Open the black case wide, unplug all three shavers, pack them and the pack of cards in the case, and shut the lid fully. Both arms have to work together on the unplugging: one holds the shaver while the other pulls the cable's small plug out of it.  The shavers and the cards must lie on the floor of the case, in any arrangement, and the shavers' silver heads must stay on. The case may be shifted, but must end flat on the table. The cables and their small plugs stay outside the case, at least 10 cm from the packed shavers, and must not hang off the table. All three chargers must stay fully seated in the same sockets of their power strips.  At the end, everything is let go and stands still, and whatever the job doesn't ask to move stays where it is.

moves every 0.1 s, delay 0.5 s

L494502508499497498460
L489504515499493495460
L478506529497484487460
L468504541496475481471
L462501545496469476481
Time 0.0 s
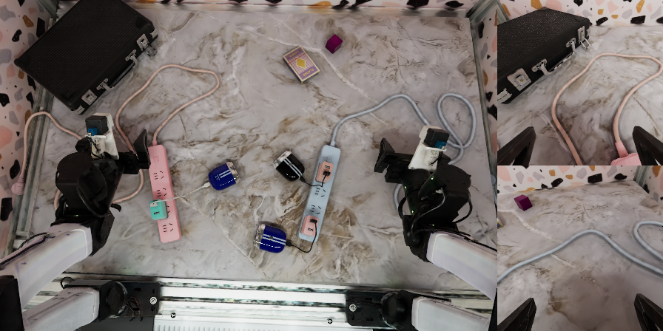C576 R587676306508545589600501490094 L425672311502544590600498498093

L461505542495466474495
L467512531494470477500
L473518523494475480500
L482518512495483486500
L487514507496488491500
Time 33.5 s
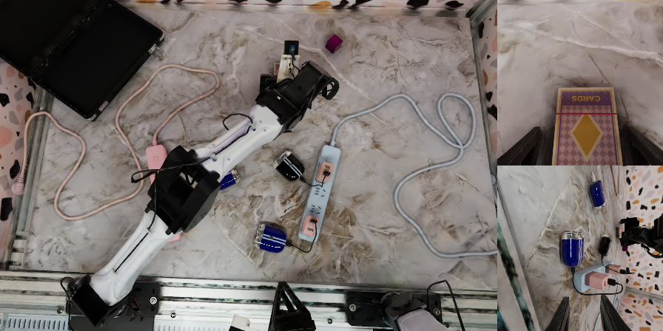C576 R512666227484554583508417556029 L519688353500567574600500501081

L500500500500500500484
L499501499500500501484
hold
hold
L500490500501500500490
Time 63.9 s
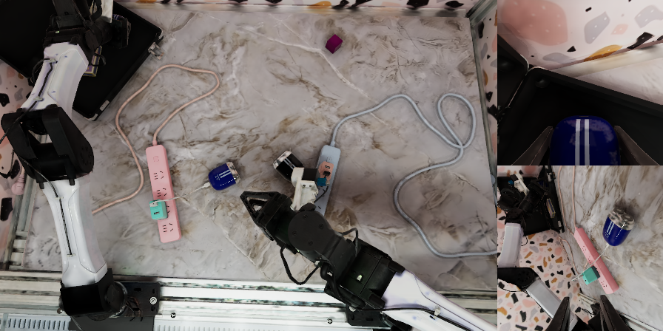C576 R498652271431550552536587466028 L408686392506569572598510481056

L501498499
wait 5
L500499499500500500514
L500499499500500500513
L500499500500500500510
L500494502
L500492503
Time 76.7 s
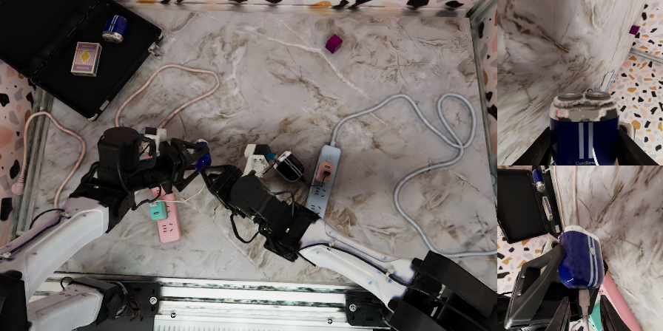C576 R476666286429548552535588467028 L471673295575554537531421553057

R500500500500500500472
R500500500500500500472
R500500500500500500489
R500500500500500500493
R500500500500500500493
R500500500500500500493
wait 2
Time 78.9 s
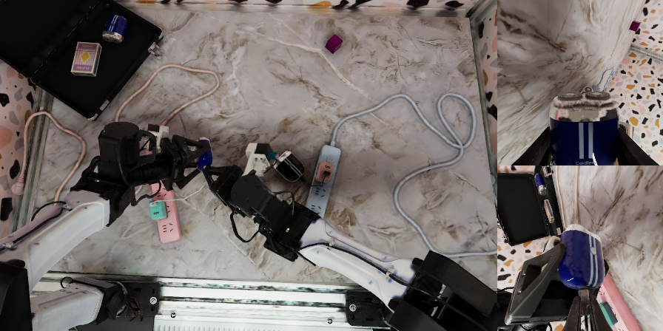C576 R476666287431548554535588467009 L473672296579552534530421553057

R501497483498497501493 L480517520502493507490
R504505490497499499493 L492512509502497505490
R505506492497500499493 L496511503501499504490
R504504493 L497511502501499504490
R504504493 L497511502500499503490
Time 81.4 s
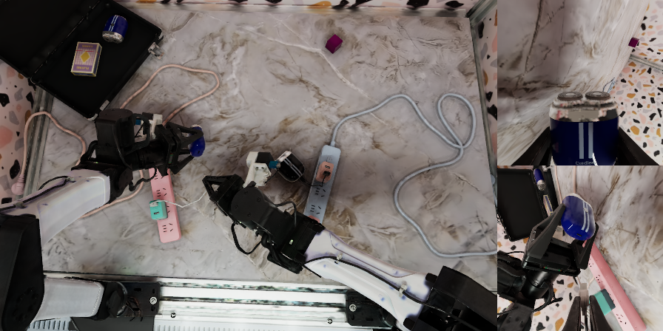C576 R477664282430548553535588466009 L467678306576554537530421553057

R497518501 L465471551505501517490
R495531502 L448474557507503525490
R495545502 L439484552505505531490
R495548501 L432499542501507535490
R495541501 L429508536499509538490
R495524502 L427512533498511539490
R496513503502500503493 L426513534497513539490
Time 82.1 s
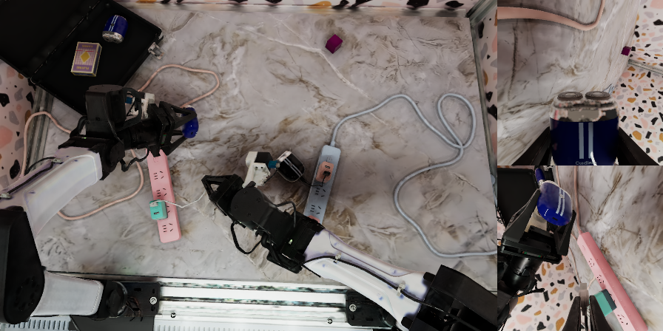C576 R476665282429547553534588467009 L462670319571558540538421548057

R499508503501501502521 L425516534496515539490
R501508502501501500521 L425519534495516539490
R502510501500501499517 L433527527493516537490
R503511501 L441533521492515536490
R508501497500501500500 L460536507491512529490
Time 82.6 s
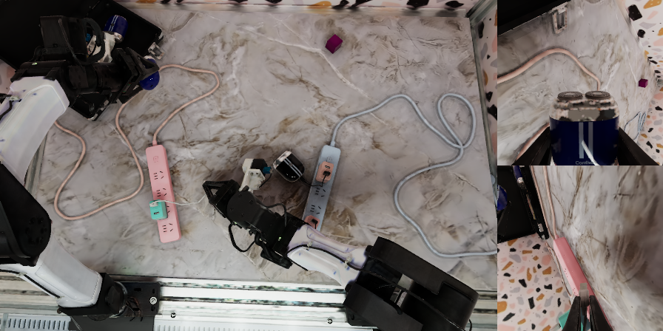C576 R474679282430549552536587466009 L437665344547577544569437535057

R514489493501501500500 L474535499492509522490
R521480488 L485530494494505514490
R523467487 L490524498497502509490
R521465488505497496500 L493520500498501506490
R520473490507495488500 L495515502499500504490
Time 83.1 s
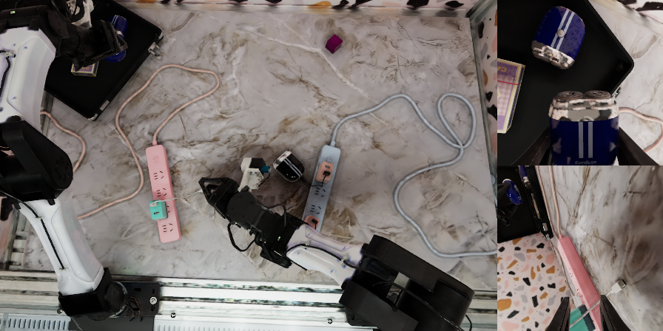C576 R474679282429547552534588467028 L413674364518590541594472520057

R522483489511492474500 L495510503500499503490
R526491487514490464500 L496507501
R527494487517488457500 L497505500
R529496488518487454500 L497504499
R533503489518487451500 L497503499
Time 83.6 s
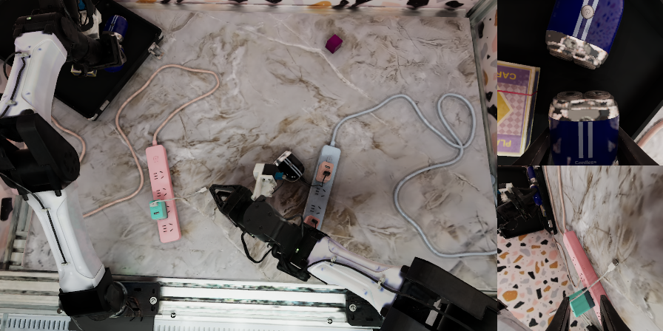C576 R481671277428546553534589469028 L408684363508593535598486514057

R536508490518486449500 L497503499
R538506491518486449500 L498503499
R537501492519485450500 L499503499
R536498493519485451500 L500503499
R536499494519484450500 L500503499
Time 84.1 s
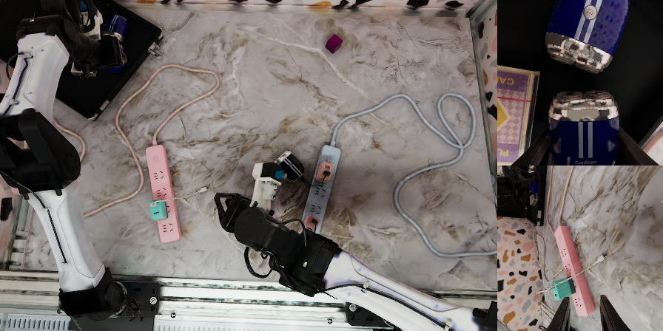C576 R485664272442562552568573490028 L408685364507593536598487514057

R537499495519484450500 L501502499
R537497496519484450500
R536494497519483451500
R535491498519483451500
R534490499519483451500
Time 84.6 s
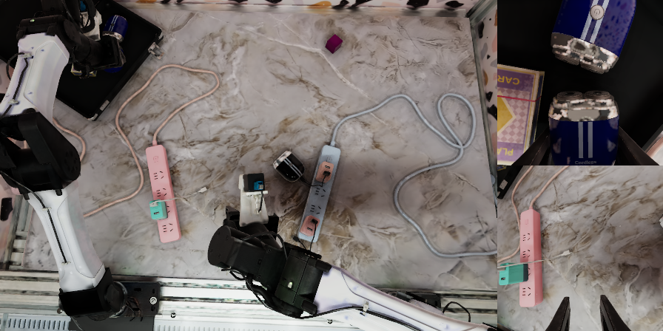C576 R491663266468575558595527518028 L407686364505593535598489515057

R532488500519483452500
R530488501520482452500
R529486502520482452500
R526486503520482453500
R523486505520483455500
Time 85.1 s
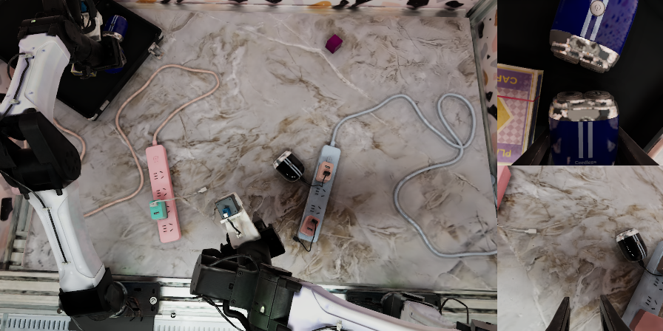C576 R497663262494574567587471540028 L407686364505594535598489515057

R519487507519485461500
R516489508517487466500
R515492508513491474500
R513494507511494479500
R510494506508496485500
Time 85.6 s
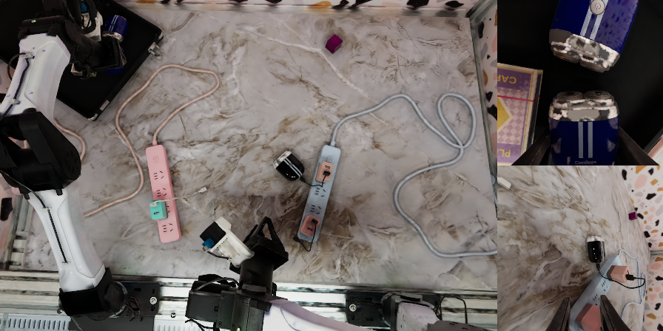C576 R503663259511558581548426547028 L407686364505594535598489515057

R509494504506498488500
R509494503505498490500
R508494503504499491500
R508494502504499492500
R508495502503499492500
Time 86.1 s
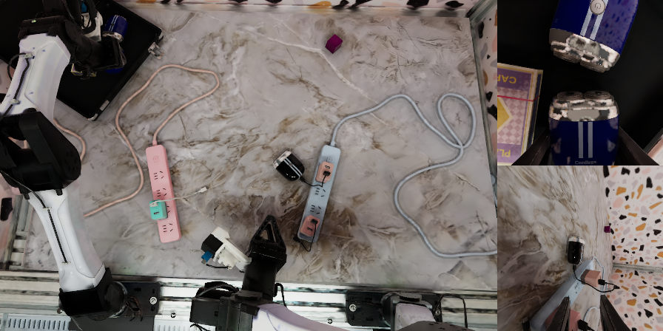C576 R506663260515544589520411540028 L407686364505594535598489515057

R508495502503499493500
R506497501502500494500
R505498501501500496500
R502499500
hold
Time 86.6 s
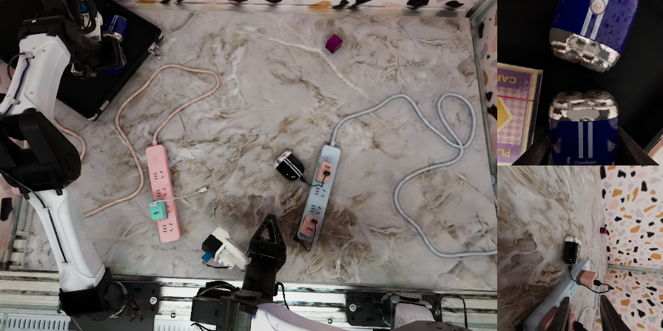C576 R506663260516541590516409538028 L407686364505594535598489515057

hold
hold
hold
L500499500500500500514
L500499500500500500512
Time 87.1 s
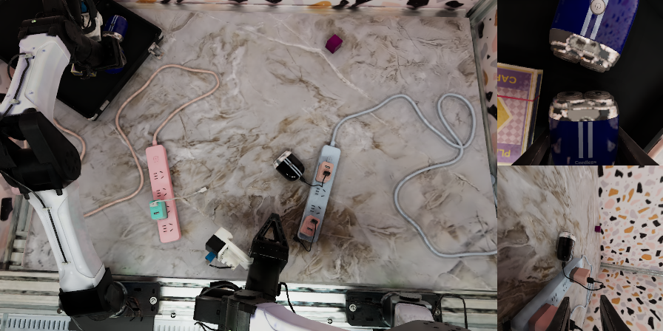C576 R508662260518538591509407537028 L407686364505594535598489515057

L500499500500500500510
hold
hold
hold
hold
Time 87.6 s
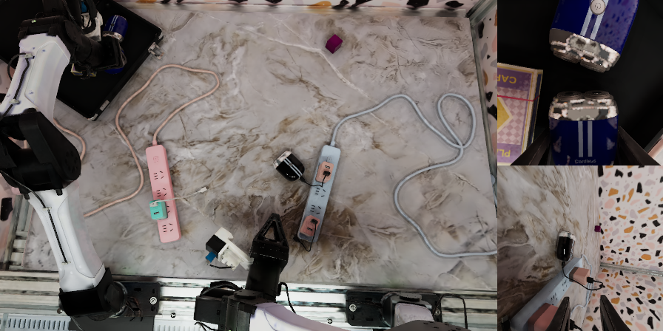C576 R508662260518538591509407537028 L407686364505594535598489515063

hold
L500487500
L500474500501500500500
L502458498502500500500
L504449495
L521454482
L537457473
L557471460
L568476461
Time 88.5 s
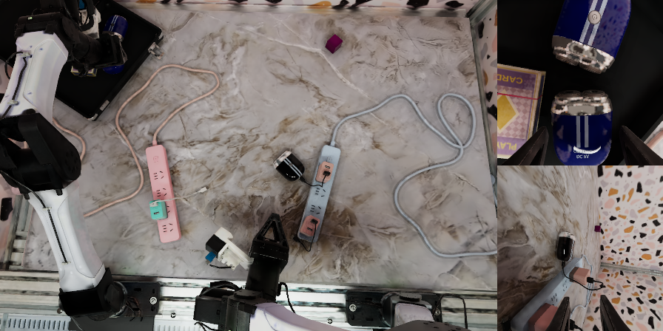C576 R508662260518538591510407537028 L407683364505593536598489515068

L570482465505499501509
L568486469506497501509
L564488470506495501505
L562490469506494500500
L562489467504491498500
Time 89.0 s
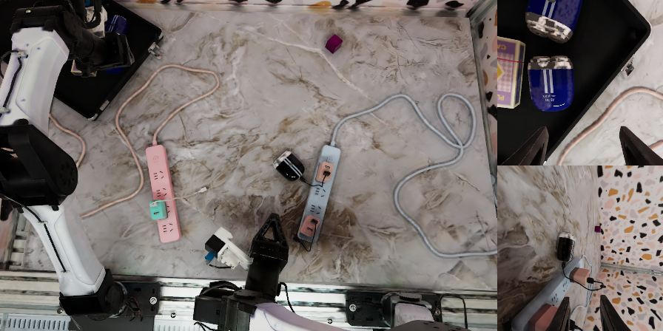C576 R508662260517538591510407537028 L420673354507595531598488514068

L563489466502488496500
L563493465498484494500
L563500462494480492500
L562501459491477491500
L561500456489474492500
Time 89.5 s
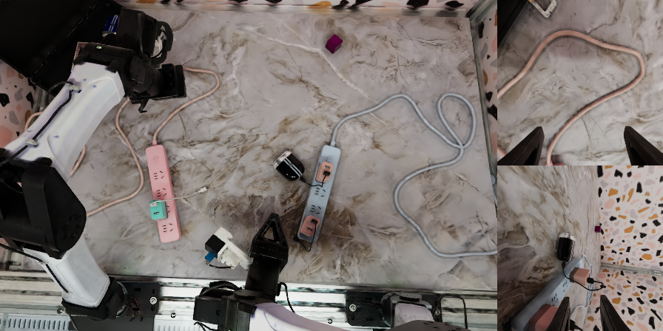C576 R508662260517538591510407537028 L451672335509595530599488510077

L561499454487472493500
L563498456486470493500
L563503458485468495500
L560508456483467497500
L550512460485470500500
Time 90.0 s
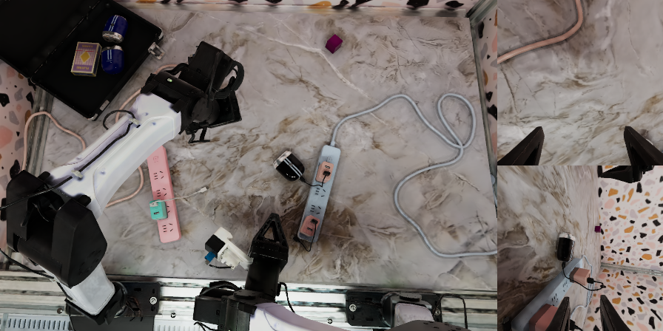C576 R508662260517538591510407537028 L481671318514595527595480524077

L540513463486473502500
L522514474490480503500
L510515484493486504500
L497513493495490505500
L494509498497494504500
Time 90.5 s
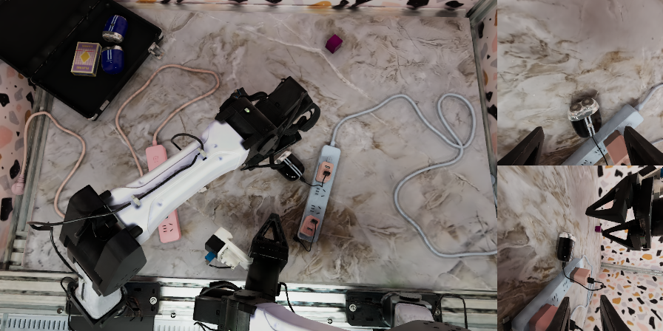C576 R508662260517538591510408537028 L512669301518597518581475553077

L493507499498496504500
L493506499499498504500
L493506499499499504500
L493505498499499504500
L493505499499499504500
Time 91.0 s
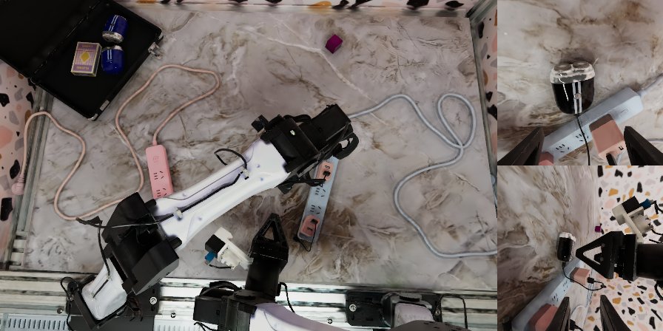C576 R508662260517538591511408537028 L523673292516598512570480568077

L494505499499500504500
L495504500
L498502501
L500498501
L501497502
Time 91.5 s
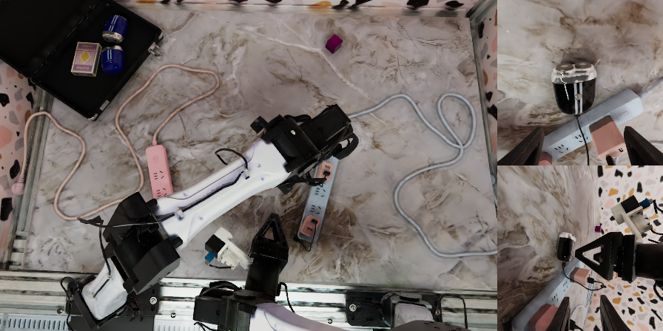C576 R508662260517538591511408537028 L523673291515598512569481570077

L501498501
hold
hold
L501509501499500500500
L502518502499500502500
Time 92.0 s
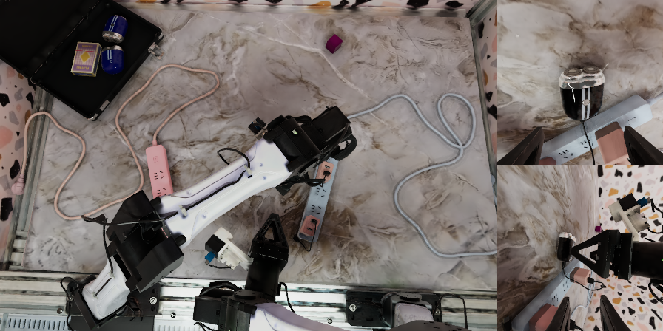C576 R508662260517538591511408537028 L521675291512599511569484570077

L504529503498500502500
L505536504
L506533504
L505528504
L504520503
L503515502
L501511501
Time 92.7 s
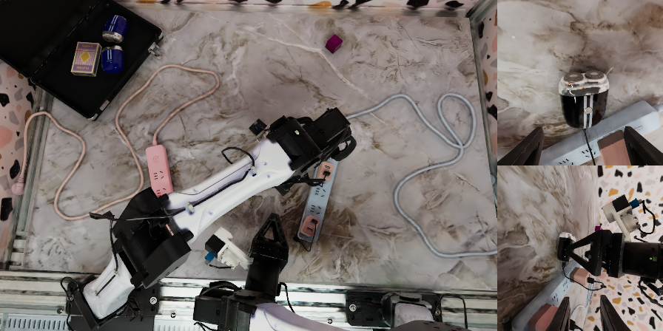C576 R508662260517538591511408537028 L521680291509599509570487571077

L500509500
L498508499
L498508498
L498508498
L498506498
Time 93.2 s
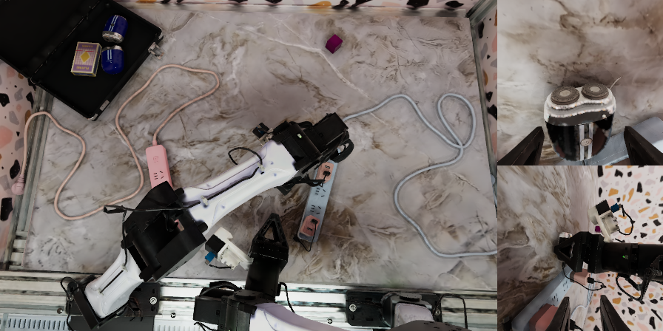C576 R508662260517538591511408537028 L523687293510599510569486571077

L499504499
L500502500
L500501500499500501462
L500500500499500501462
L500499500499500500480
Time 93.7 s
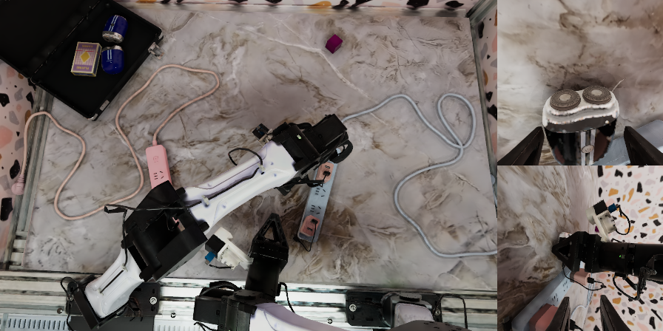C576 R508662260517538591511408537028 L523688292510599510569486571077

L500499500500500500484
L500499500500500500484
L500499500500500500484
L500497500
L501496500
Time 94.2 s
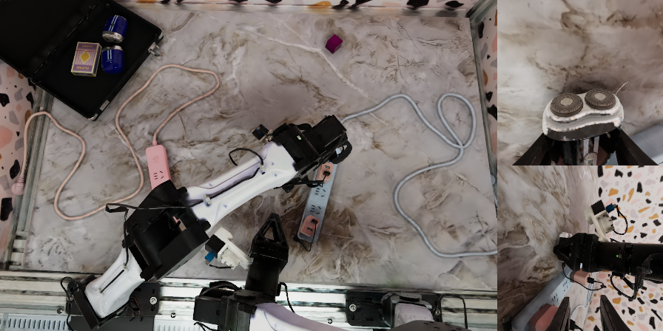C576 R508662260517538591511408537028 L523689292509599510570487571056

R501501504 L498482501499503497490
R502502508500500501500 L496468503499505495490
R504507521 L489462505496513490490
R508513533 L482456507493519487490
R509518543 L479460507490524484490
R504519545 L478468504487528483490
R498517538502497500500 L484475498488526485490
R495515533502496500500 L493477494490523486490
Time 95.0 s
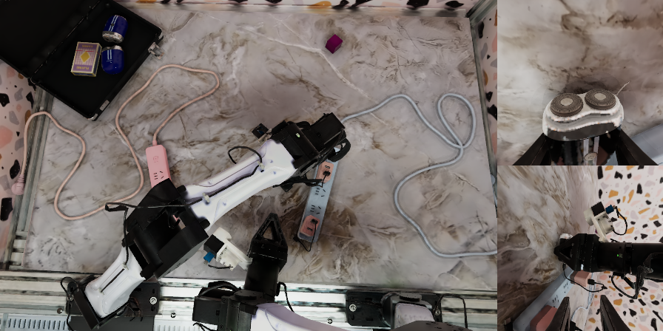C576 R507662261516539591512408537028 L522689292510599506572489569056

R493509522502496501500 L501482491493517490490
R493505514502497501500 L503489490495512493490
R494502507 L504493490496508496490
R497503504 L503494493497504497490
R500504503 L503493496499502497490
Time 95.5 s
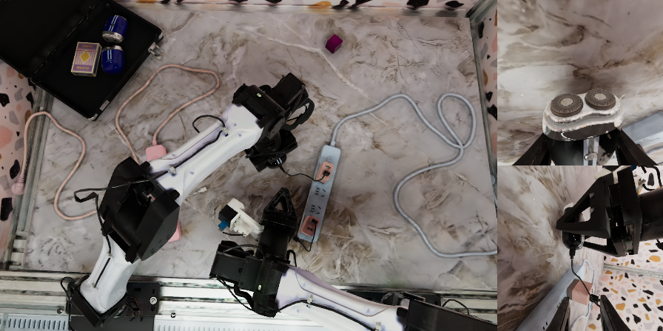C576 R514669275520539590510408538028 L511682299522597488584488553056

R502505502 L503492498500501497490
R502505502 L503492499
R503505502 L502493499
R502504502 L502493499
R501503501 L501494500
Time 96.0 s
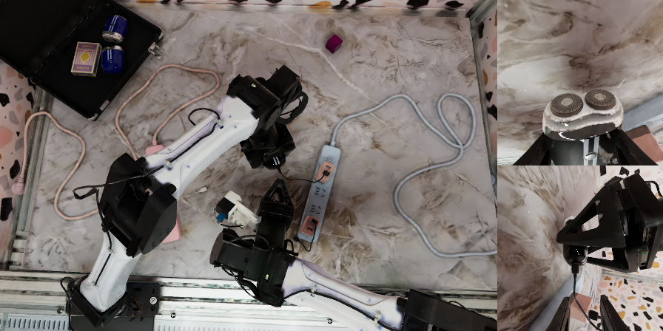C576 R511669279516538591510407537028 L511680297525595479589486543056

R500503500 L501494500
R501503500 L500494500
R501503500 L500494500
R501503500 L500495500
R500502500 L500496500
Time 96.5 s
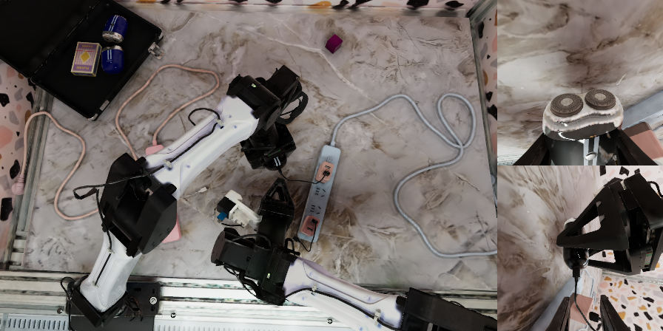C576 R512670280516537591510407536028 L512680296526594478589485543056

R500502500
hold
L500502500
hold
hold
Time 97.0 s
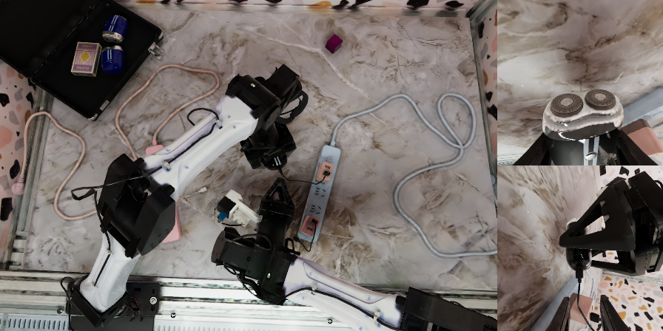C576 R512670280516537591510407536028 L512679296527594479589484543055

hold
R501503507
R503505514
R504508520
R502509521
R497506516
R494502511501498502500
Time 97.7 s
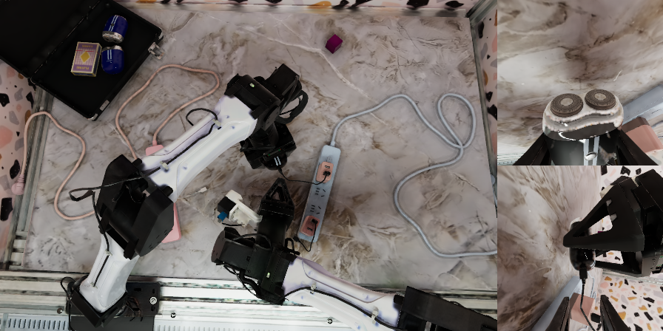C576 R512670280517538591510407537028 L512678296527594479589484543055

R494499505501498502500
R495499502
R497500501
hold
hold
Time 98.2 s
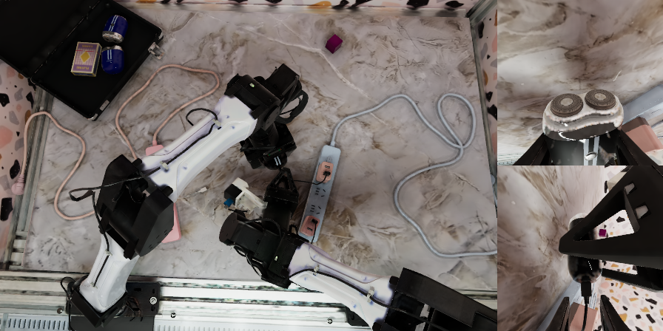C576 R515674287519538590509408537028 L512678296527594479589484543055

hold
hold
hold
R500500500500500500472
R500500500500500500472
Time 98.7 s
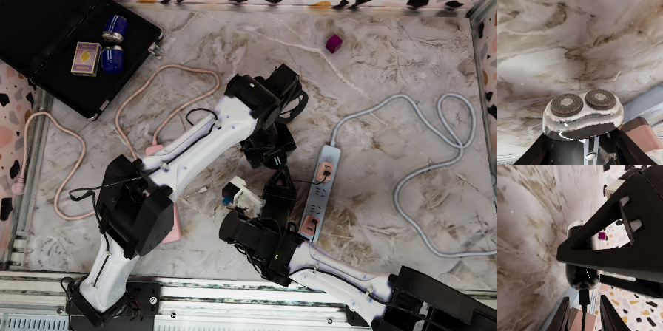C576 R514674288517538591509407537028 L512678296527594479589484543055

R500500500500500500489
R500500500500500500493
R500500500500500500493
R500500500500500500493
hold
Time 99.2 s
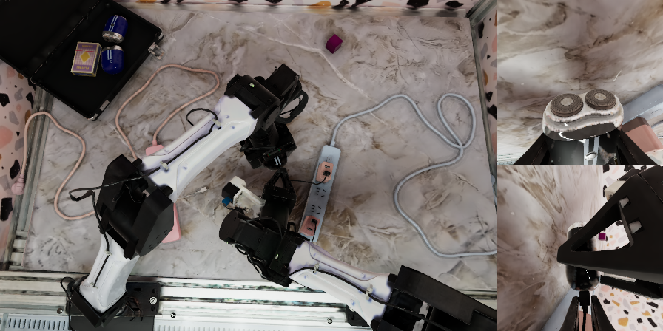C576 R514674288517538591509407537010 L512678296527594479589484543055

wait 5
R500498499 L498502505
R500496498500500501493 L496504510
R501495497 L494506515
R502494495 L491508520
R503494493 L489510525
R504493492 L487511530
R505493491 L484513535
R506493489 L481514540504499501490
R507493488 L479516544506498502490
R508494487 L477517549508497502490
